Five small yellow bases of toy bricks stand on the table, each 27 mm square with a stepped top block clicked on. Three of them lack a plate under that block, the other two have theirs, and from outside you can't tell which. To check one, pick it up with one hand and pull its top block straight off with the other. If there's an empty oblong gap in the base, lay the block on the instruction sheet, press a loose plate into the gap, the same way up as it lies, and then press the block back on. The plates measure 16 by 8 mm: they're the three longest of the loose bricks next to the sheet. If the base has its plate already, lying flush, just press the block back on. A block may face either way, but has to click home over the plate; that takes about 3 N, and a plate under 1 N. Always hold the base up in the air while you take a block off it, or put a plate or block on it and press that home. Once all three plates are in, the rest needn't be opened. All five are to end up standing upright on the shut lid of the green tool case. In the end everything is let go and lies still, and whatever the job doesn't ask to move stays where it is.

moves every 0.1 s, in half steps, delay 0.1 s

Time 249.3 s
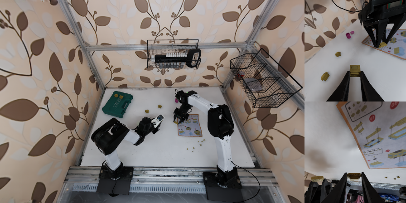C551 R532707364466593483582520446032 L506704367559542569561532427025

R406414506510556531490
R406422520509542527490
R411432529506528521490
R424440533505518517490
R434450535505512514490
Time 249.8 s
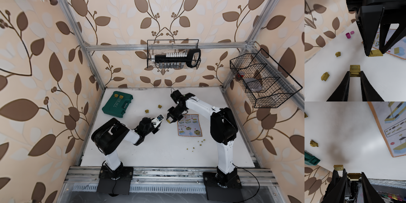C551 R518699366455589496566529430032 L506704367559542569561532427025

R448468521501508510490
R460484510498506507490
R467488506500504506490
R470488506501504507490
R471486511504502507490
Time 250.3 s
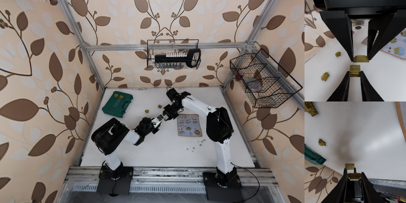C551 R513700367454589496563529428032 L506704367559542569561532427025

R473486512504502507490
R476488512504502507490
R476490512504502507490
R477484514505502509490
R479480509504502507490
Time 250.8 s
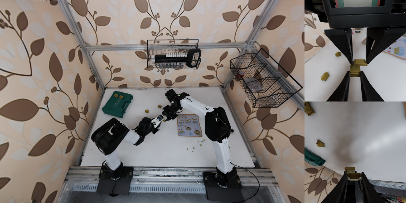C551 R511702368454589496563529428032 L506704367559542569561532427025

R480478508504502507490
R481478507504500507490
R483478505504500507490
R483480505503500506490
R484480504503500506490
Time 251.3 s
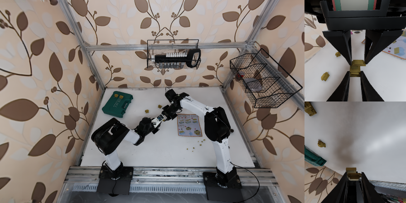C551 R511702369454589497562530428032 L506704367559542569561532428025

R487482504
R493490501
R497494500
R499496501
hold
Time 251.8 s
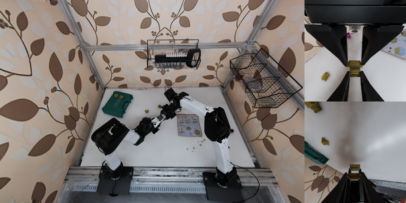C551 R509699369452587498562532428032 L505704367559542569561532428025

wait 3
R503502497 L501500501
R503502494 L503500503
R502506496
R502508496
R500512497 L503496503
R502514496 L503496503
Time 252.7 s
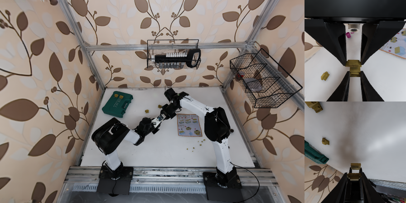C551 R509699370451587498562533428032 L505704367559543569561532428025

R502516496 L503496503
R502518496 L503496503
R500522494 L503496503
R500524494
R502524493
R503524492
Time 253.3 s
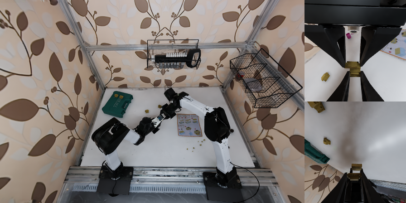C551 R508699370451587499561534429032 L506703368559542569561532428024

R503522492
R503522492
R503522492
R504520493
R504512496
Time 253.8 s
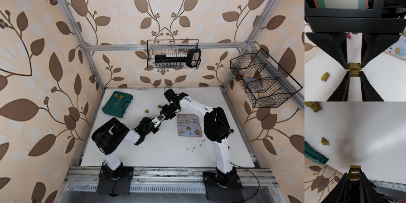C551 R508702369452587497562532428032 L506704367559543569561532428024

R501504499
hold
L501496501
L500496500
L500496500
L500496500
L500496500
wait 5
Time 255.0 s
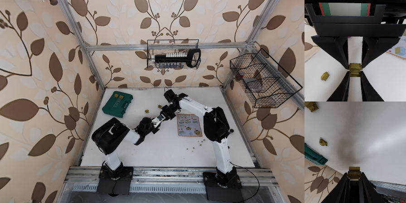C551 R508702369451587498562532428032 L506704367559543569561532428025

hold
R499504501
R496510501
R494514503
R493520501
R490528501496498501490
R490536501491494503490
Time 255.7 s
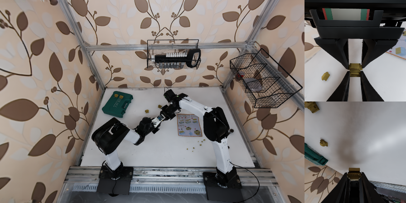C551 R508702370451587498561533428032 L505704368558543569561532428025

R486550505490494504490 L503496500
R483558511491494505490 L506490503
R485558514497494511490 L511478506506502495490
R488558517504494516490 L515468507510504490490
R491556517512496519490 L521458508512506486490
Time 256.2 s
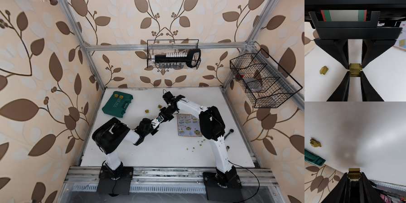C551 R504709369445583491561532427032 L502710367553550568562532428025

R492558518518496519490 L524456508513506485490
R498548521519498512490 L529446511516506482490
R502534526520500506490 L534436515520506481490
R505528526507500490490 L532436516519506479490
R506528524496498476490 L534436515518506478490
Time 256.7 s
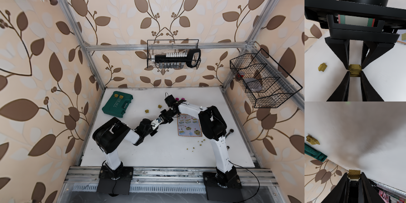C551 R503712368436576491557540429032 L501712366552553567560533427025

R508528523487496469490 L532438514516506479490
R507532519481494466490 L531444509515506481490
R517516509495500472490 L532450505510508482490
R525496504509504480490 L532454502510510485490
R534472498517510486490 L534456501512510486490
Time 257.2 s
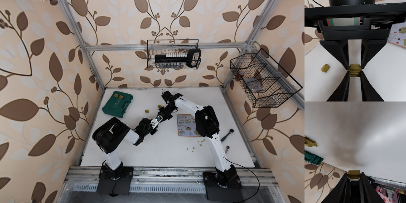C551 R503710369446582482565527429032 L501710367553550569563531429025

R535448497523510489490 L527456505512508489490
R523454503520508492490 L517464509512504492490
R510472505513504496490 L503480509506500497490
L491504505
R496510496 L489518503497496506490
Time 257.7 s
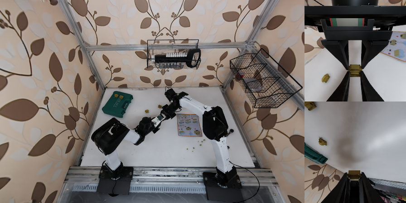C551 R509702370449586493562531428032 L506702368560540569561532428025

R497512494 L490518501496496507490
R496510496 L490518501494496505490
R497510494 L490518501496496504490
R497510494 L490516501496496504490
R497504491 L490516501496496504490
R499496490 L490516501496496504490
R499496490499498499530 L490516501496498504490
R500496492500498500530 L492516500496498504490
R499496493500498500526 L492518500494498505490
R500492497 L479550487485496514490
R503488503 L474568481481496518490
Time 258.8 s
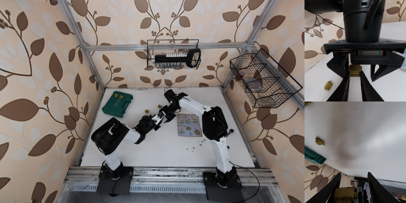C551 R508703369450586492563530428060 L509695370563531571563533429025

R501488504 L474566481481496518490
R517464506 L468562475481496518490
R534442509 L463552472484496515490
R549438508506502497500 L444532493488492508490
R561436509513504496500 L427512519493486501490
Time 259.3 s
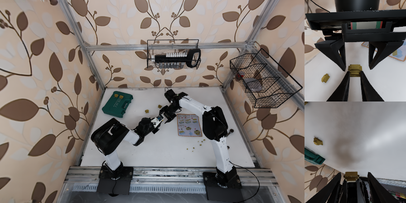C551 R511702369451587491563528428061 L504703366560540569561532428025

R566440503517504495500 L418502539494482497490
R552452497514502495500 L443504527494490497490
R552460500516502493500 L448504521493494496490
R557468502514502492500 L444504523492494494490
R566470500514502489500 L433502528492490494490
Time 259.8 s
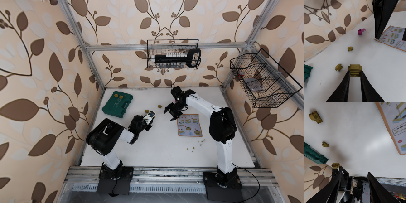C551 R520696368454589497562529427061 L489702375552539576571529436025

R555466506516502493500 L447504520493492496490
R535468505513500496500 L451506518492494494490
R518474502510498499500 L447506523490494493490
R511478503507498499500 L434504532489492491490
R510480502507498499500 L448504527490494493490
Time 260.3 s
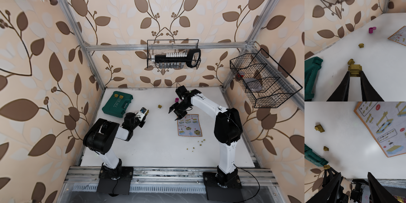C551 R527695369457590501561530427061 L474701382545539580579525444025

R507480502507498499500 L455500528492494491490
R507480502506498500500 L452502531492494491490
R507480502506498500500 L440504538490490490490
R506482500 L448508533489492491490
R503488500 L452514531486492491490
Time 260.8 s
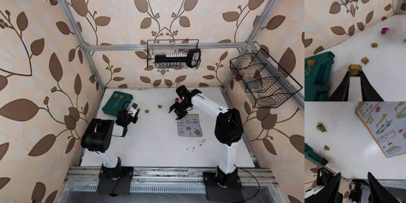C551 R527693369457590502562532428061 L461698389538537585585522452025

R500496500 L450518531486494491490
L438520539486490488490
L450520531488492490490
L454520530488492490490
L450518531488492490490
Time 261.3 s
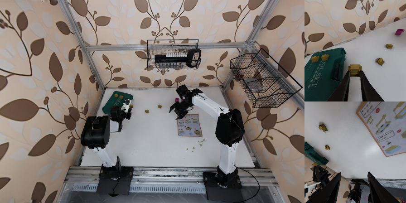C551 R528692369457590503562532429061 L449698396532538587590517459025

L437518541488490487490
L445520532488490490490
L450522531486492488490
L448524533486492488490
L437522541488490487490
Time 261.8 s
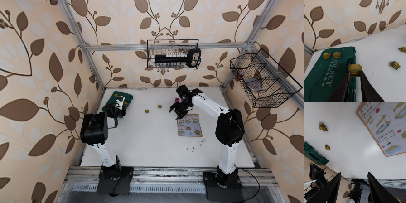C551 R528692369457590503562532429061 L437698404527538589593513466025

L447522531489490488490
L448524530488490487490
L448526533486490485490
L435524542486488485490
L445524532488490487490
